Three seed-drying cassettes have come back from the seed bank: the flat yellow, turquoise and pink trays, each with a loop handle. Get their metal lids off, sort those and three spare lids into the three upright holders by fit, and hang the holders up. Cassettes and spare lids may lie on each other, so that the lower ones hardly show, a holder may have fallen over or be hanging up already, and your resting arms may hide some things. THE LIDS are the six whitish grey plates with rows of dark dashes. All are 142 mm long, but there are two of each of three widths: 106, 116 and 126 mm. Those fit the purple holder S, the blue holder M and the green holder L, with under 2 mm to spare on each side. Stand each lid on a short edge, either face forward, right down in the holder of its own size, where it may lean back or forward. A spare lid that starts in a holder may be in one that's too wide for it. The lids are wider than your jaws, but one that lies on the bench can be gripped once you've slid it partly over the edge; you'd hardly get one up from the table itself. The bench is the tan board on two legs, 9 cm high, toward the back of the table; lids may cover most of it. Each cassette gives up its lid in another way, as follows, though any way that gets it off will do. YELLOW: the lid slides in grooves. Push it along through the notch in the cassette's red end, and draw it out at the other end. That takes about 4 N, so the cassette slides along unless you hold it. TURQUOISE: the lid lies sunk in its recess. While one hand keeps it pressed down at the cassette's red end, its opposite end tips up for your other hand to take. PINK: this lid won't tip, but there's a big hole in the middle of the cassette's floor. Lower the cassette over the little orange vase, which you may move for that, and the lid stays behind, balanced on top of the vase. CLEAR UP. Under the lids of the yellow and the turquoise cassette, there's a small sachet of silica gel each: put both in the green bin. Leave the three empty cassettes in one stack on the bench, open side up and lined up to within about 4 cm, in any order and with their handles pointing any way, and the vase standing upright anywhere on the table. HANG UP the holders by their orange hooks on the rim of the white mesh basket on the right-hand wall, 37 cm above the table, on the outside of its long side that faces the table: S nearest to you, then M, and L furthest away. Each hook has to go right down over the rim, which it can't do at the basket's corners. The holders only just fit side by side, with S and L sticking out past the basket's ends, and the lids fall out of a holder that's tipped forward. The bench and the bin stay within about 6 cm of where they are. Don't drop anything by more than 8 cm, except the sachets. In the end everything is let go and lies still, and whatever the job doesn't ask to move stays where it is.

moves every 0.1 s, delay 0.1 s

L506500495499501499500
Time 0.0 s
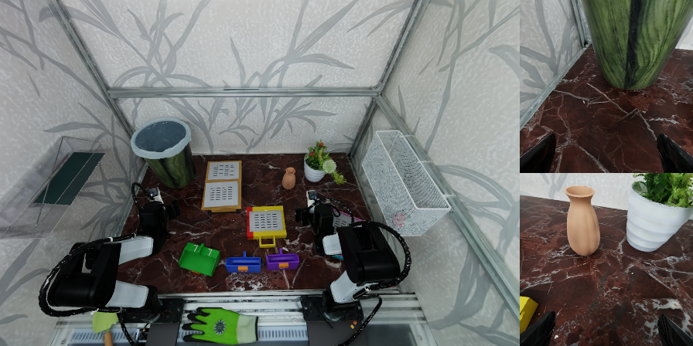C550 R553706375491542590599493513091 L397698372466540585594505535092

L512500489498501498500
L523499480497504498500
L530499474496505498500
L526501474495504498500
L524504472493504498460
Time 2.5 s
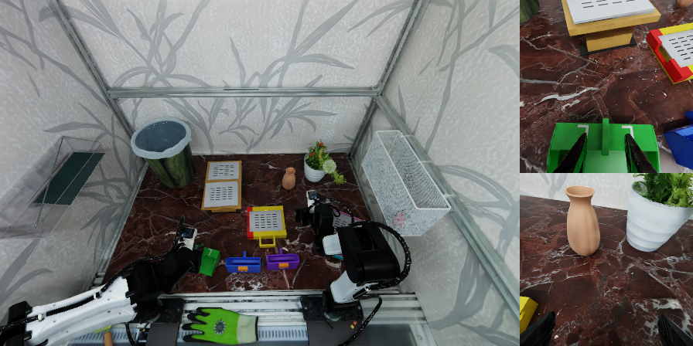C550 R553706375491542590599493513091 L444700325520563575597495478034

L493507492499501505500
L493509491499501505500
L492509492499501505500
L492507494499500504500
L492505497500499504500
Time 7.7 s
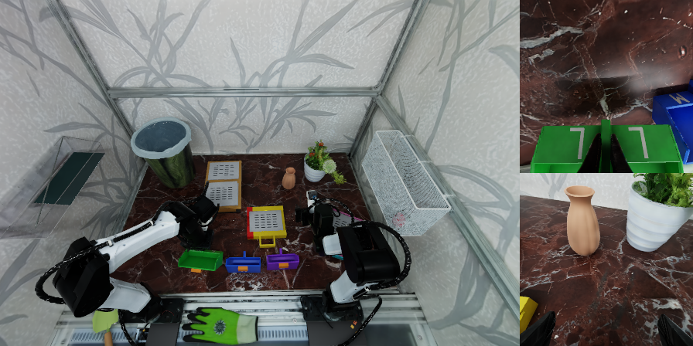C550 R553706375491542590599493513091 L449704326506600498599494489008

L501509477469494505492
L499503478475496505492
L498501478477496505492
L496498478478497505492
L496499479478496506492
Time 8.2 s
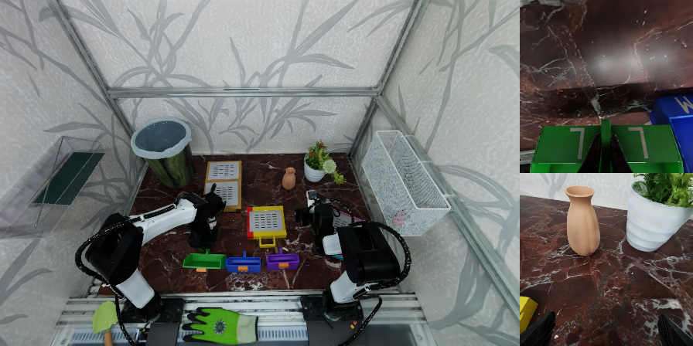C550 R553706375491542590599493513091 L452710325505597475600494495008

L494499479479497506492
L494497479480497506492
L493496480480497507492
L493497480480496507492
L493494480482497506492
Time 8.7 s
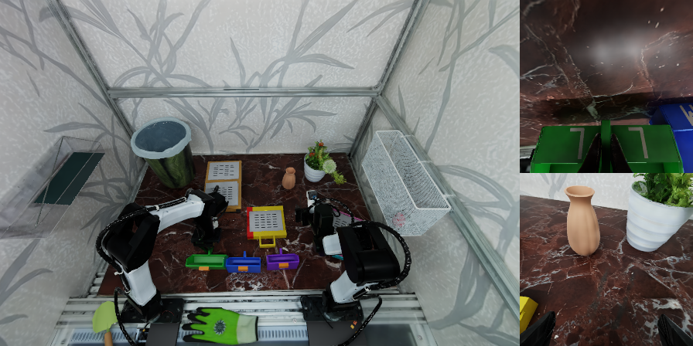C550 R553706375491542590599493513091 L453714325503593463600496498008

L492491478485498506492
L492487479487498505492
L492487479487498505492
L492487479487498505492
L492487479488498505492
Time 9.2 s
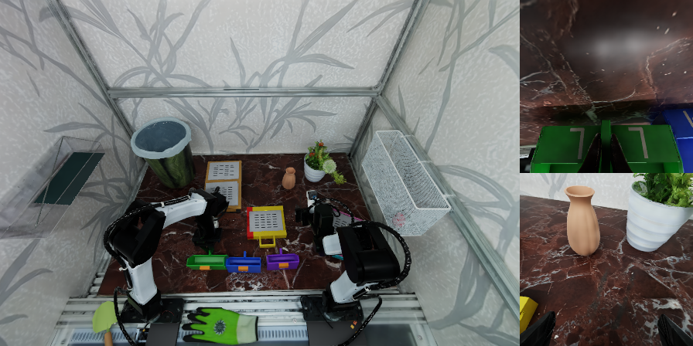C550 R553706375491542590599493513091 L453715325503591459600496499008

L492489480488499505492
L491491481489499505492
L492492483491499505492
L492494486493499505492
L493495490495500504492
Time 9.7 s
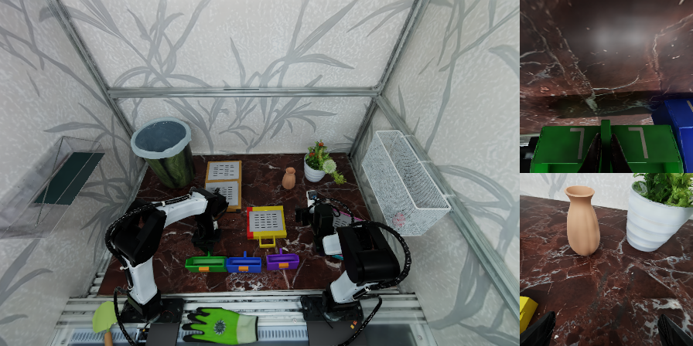C550 R553706375491542590599493513091 L452713322502588453600497501008

L495497493497500503492
L497498496
L499500499
L499500500
hold
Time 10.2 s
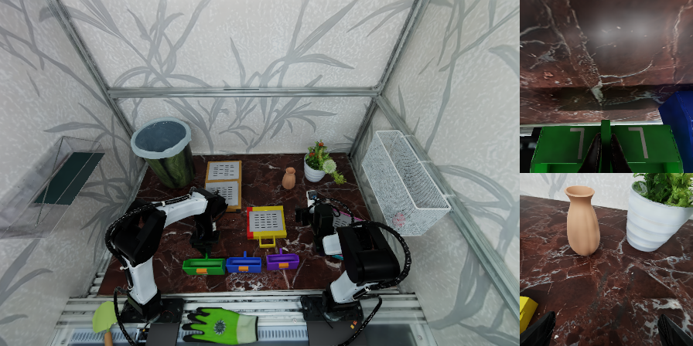C550 R553706375491542590599493513091 L451712320500586450600500501008

hold
L500504500500499501492
L500507499
L499514498499498501492
L498520497
L498522497
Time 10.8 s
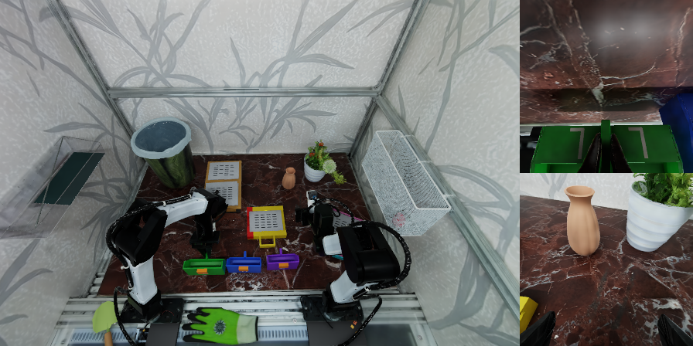C550 R553706375491542590599493513091 L451713320500586449600501502008

L499521497
L501515500501500500492
L501511500
L500508500501500500526
L500507500501500500526
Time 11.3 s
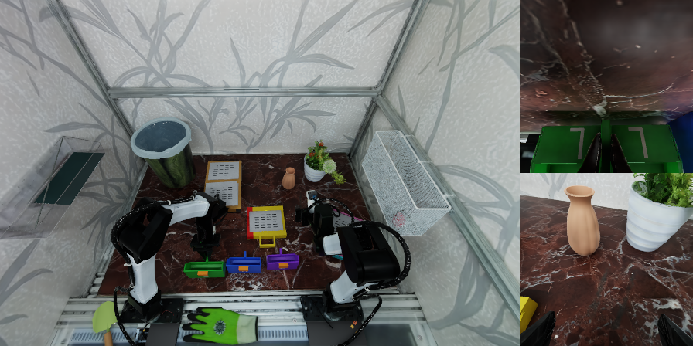C550 R553706375491542590599493513091 L450717319499585448600502503011

L499506500500500500520
L499506500
L500506500
L500505500
L500499503501501499500
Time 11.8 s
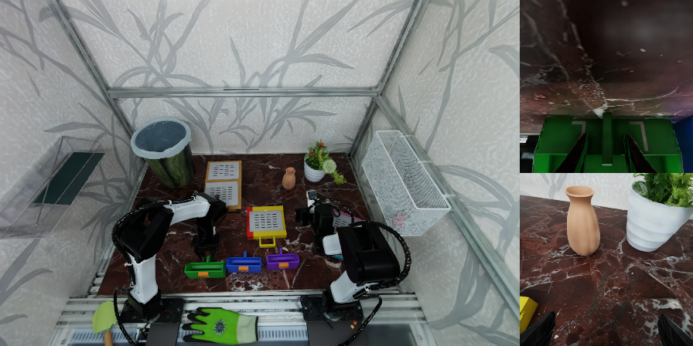C550 R553706375491542590599493513091 L450718319499585447600503503033

L499492506
L498480512502501501500
L497469517504501502500
L495457521510501502500
L492450520515501502500
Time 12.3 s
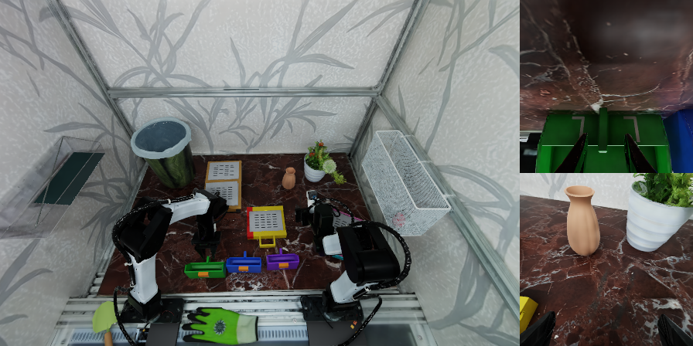C550 R553706375491542590599493513091 L451715322500586449600502503033

L489446528519501500508
L489446540521501499508
L489458547519501500505
L489469547516501500500
L489476541513502501500
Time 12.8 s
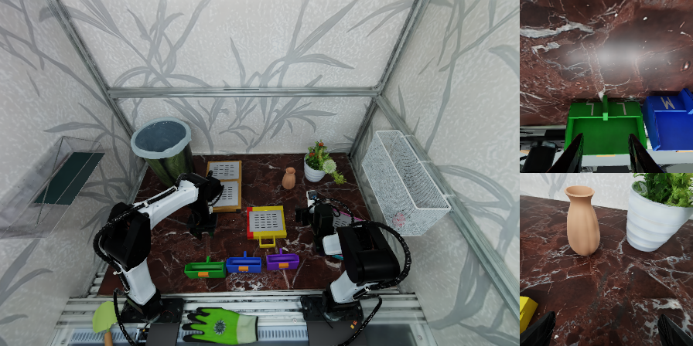C550 R553706375491542590599493513091 L450699335502595470600499505041

L490481542512502501500
L491484545511502501500
L492485546512501500500
L492485548513501500500
L491485549514501500500
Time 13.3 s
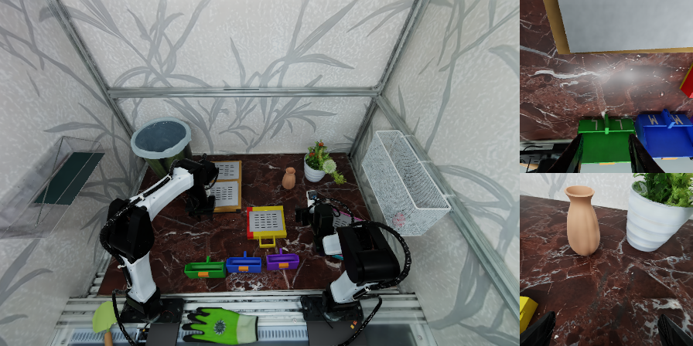C550 R553706375491542590599493513091 L447694351504598482600497507041

L492485550514502500500
L493489549514501500500
L494491546513501500500
L496493543513501500500
L497492540513501500500
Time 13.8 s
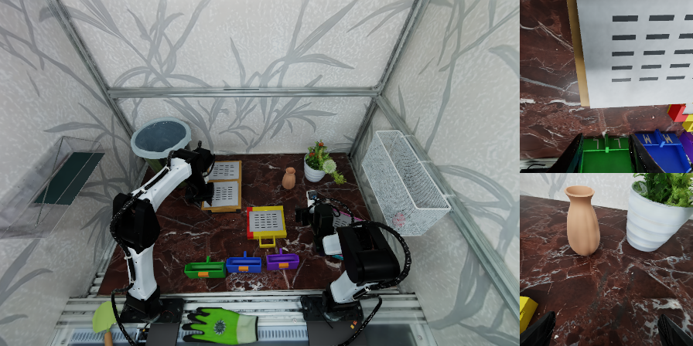C550 R553706375491542590599493513091 L445692366505600493600496509041

L497491533512502500500
L498492530511502500500
L498493528510501500500
L498494528510501500500
L498494527510501500500
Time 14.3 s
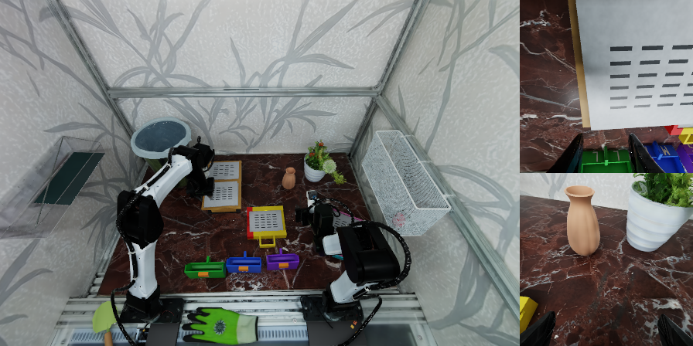C550 R553706375491542590599493513091 L445692373506600498599495509041

L498492526510501500500
L498492526511501500500
L498492526511501500500
L498492524510501500500
L498492521509501500500
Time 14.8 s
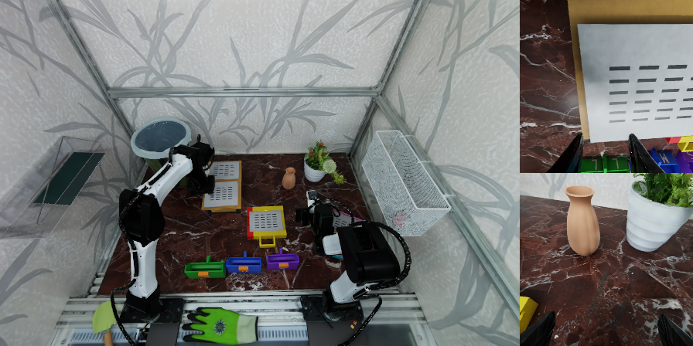C550 R553706375491542590599493513091 L445693376506600501599494510041

L498491519508501500500
L498490518508502500500
L498490517508502500500
L498490516508502500500
L498492514507501500500
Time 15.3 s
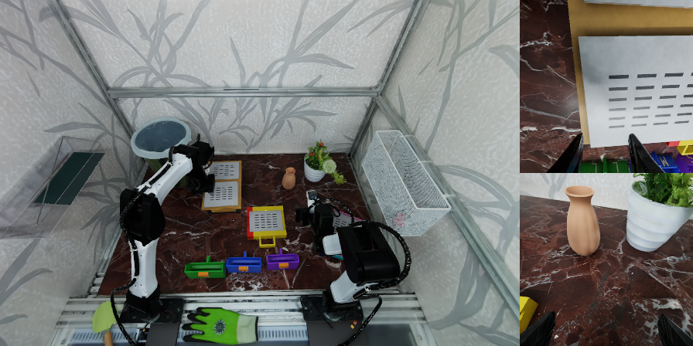C550 R553706375491542590599493513091 L445693379506600503599493509041

L499494510505501500500
L499495506503500500500
L500497502
hold
hold
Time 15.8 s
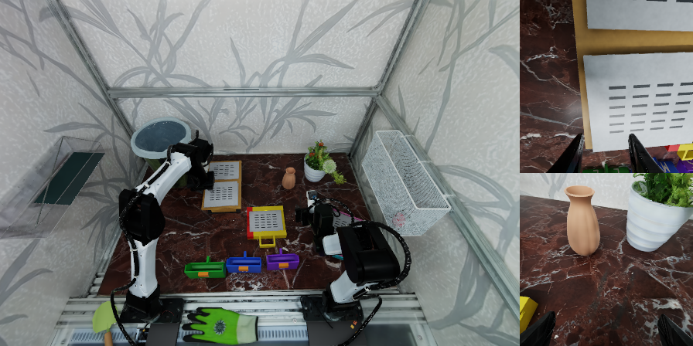C550 R553706375491542590599493513091 L445691381506600508599493508041

hold
R493500500499499505500 L500502499
R486500500498497511500 L499505500501500501500
R476500501496495518500 L498510500
R466498503494493523500 L497516498
R460496505493492526500 L498516496
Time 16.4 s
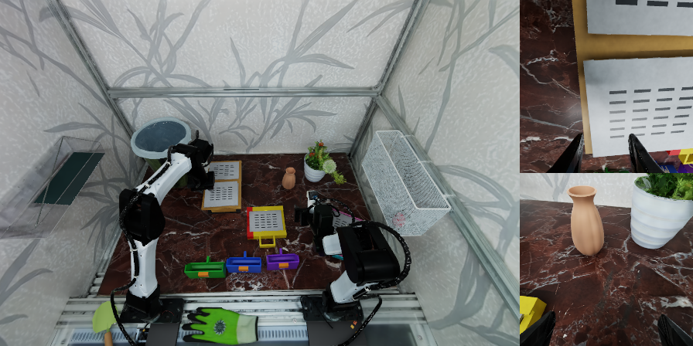C550 R550706375486543589599503514091 L444693382506599509599494508041

R458495506493491527500 L499513497500499500500
R459496505492491527500 L502507499
R459497503490491527500 L504504498
R459494503490491527460 L507502498
R458491504491491527460 L510502498
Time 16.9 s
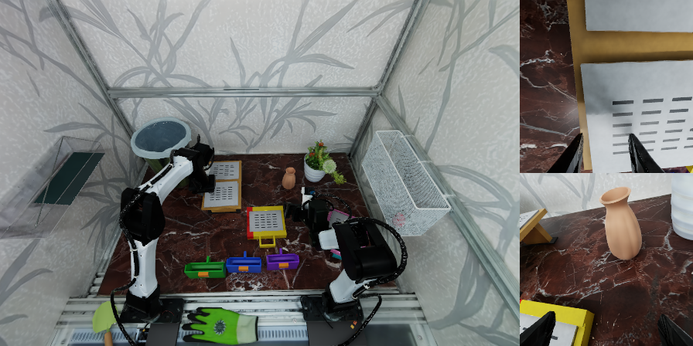C550 R537704377466543584592533521082 L444698382505599509600494508041

R458491504490491526471 L513501500498498500500
R459491503490491526490 L518501502
R459489504490491526495 L522502503
R460489504490490526500 L521504500497499501500
R460487504490490526500 L521505499496499501500
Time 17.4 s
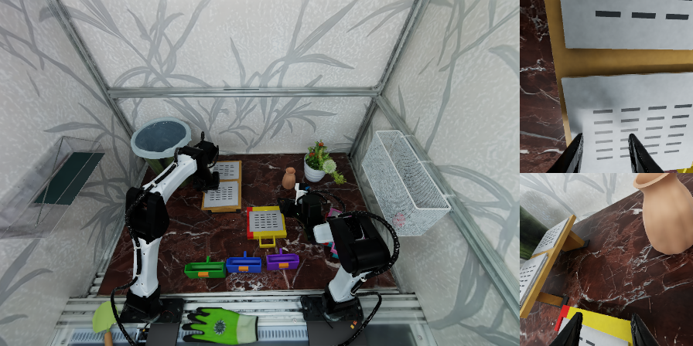C550 R524703379447539575576561522043 L449697385506599511599493508041

R460484504491490526500 L520504500497498501500
R460483504492490526500 L520504500497498501500
R460482504492490526500 L519505499496498501500
R461482504491490525500 L516503498496499501500
R462481504491490525500 L513503496496500501500
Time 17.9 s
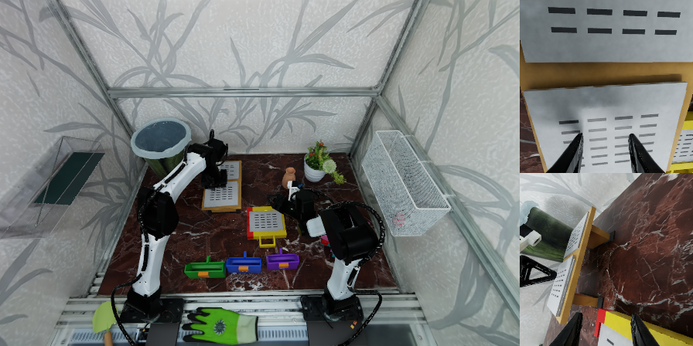C550 R511701380431532565553583516043 L457696389507599512599492508041

R462481505491490525500 L504499492496500501500
R463483504491489525500 L497495491496500501500
R466485505490489525500 L493488490496499501500
R469485505491489523500 L493481491497499501500
R477485504494491518500 L495483492
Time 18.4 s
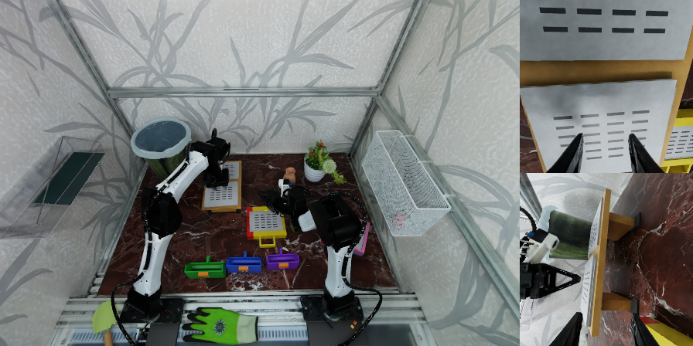C550 R499699383418519554526596505043 L458694388506599510600493507041

R481487504497492516500 L495486492
R485489505498492514500 L495490491496499501500
R486493506499492513500 L496490493497499501500
R488493504499493511500 L497494494497499501500
R492493504501494509500 L497501494496499501500
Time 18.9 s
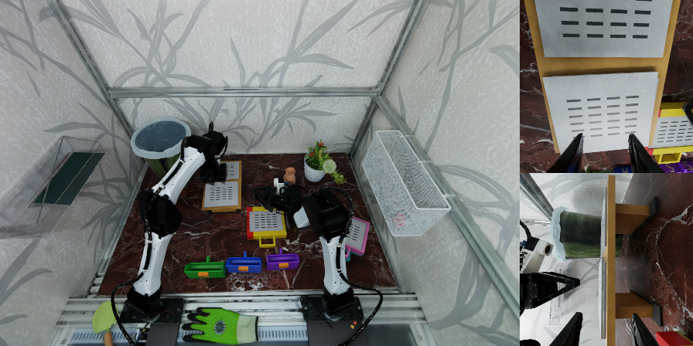C550 R495699386413509548510599499043 L457686388507599512599492508041

R495494505502496507500 L498506494495499501500
R497496507503496506500 L498508495495499501500
R497498507503497506500 L499507496496500501500
R498498505503497504500 L499506496497500501500
R500497503503498503500 L499505496497500501500
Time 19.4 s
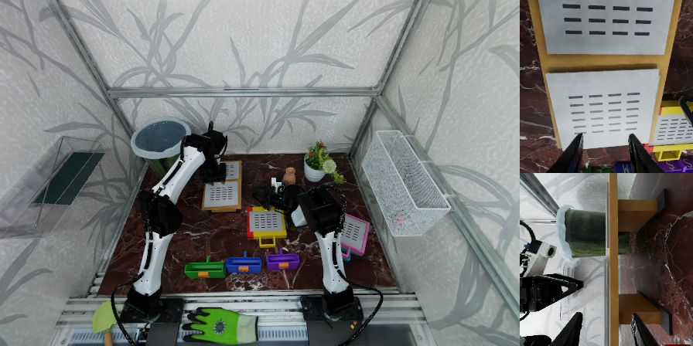C550 R492699388410502544501600497043 L457685387506599511599493508041

R501495502503498502500 L499504497
R501495502503499502500 L500504497
R501496502503499501500 L500503499
R500497502
R500498502
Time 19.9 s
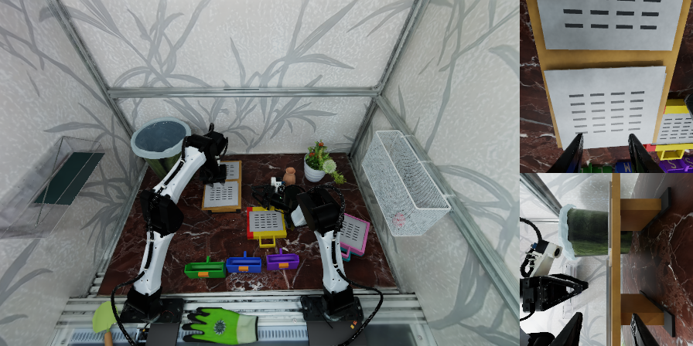C550 R492699388410500543499600498043 L456687386505600508600494508041

hold
hold
hold
hold
L496501499
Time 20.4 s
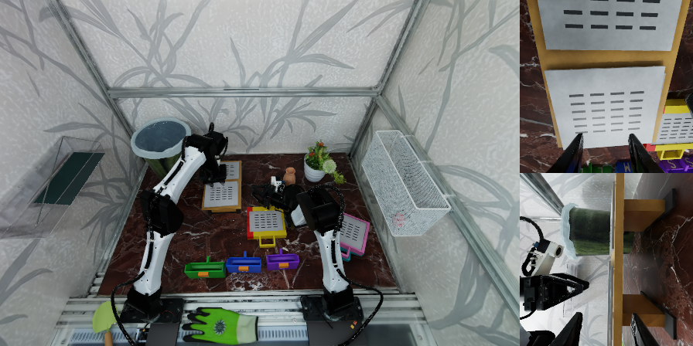C550 R492698389410499543499600499043 L456686386505600508600494508041

L491503498500502499500
L483508494
L479505492
L481494494505501497500
L488486499508502496500
L493488500507502497500
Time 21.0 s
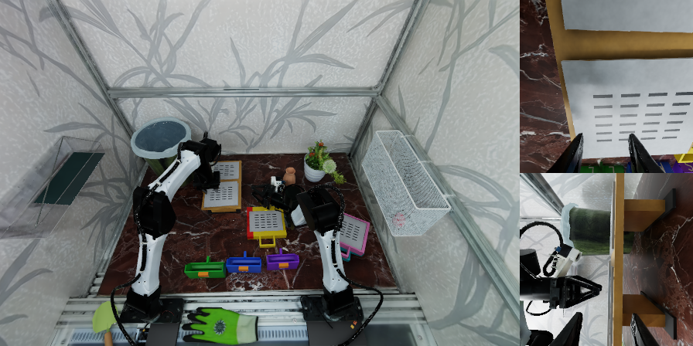C550 R492698389409499543499600499043 L448694383503600502600497509041

L495492498506502497500
L495496497504501498500
L494495496504500498500
L495492498504500498500
L494491496504500498500
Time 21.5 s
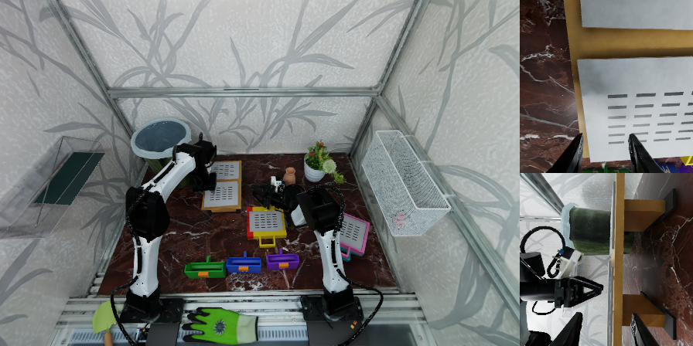C550 R492698389409499543499600500043 L445695382503600504600496509041

L495491496504500498500
L496491496504501498500
L499490498504501498500
L501489499504501498500
L501489498504501498500
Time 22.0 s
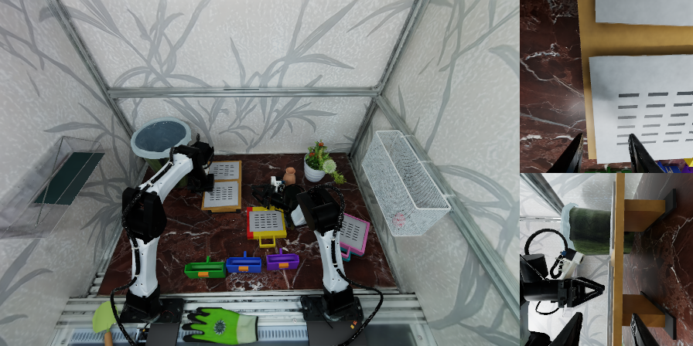C550 R492698389409499543499600500043 L443696381504600504600496509041

L501489498503501498500
L501489497503501498500
L501490498503501498500
L501494498
hold
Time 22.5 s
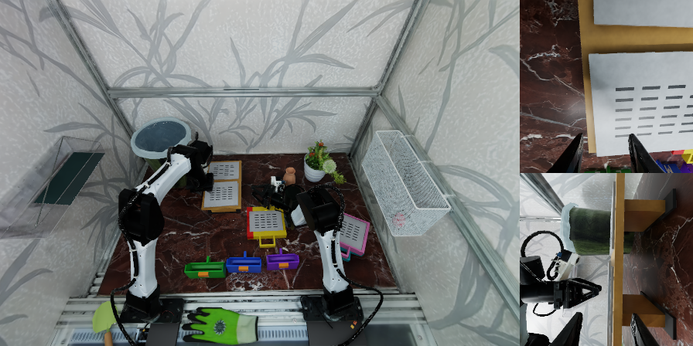C550 R492698389409499543499600500043 L443693381505600507600494508041

L500502500
L500503500
L500503500
L500503500
L499502500
L499502500
L500502500
hold
L500502500
L500505500
L500507501
L500513501
L500516501
L500517501
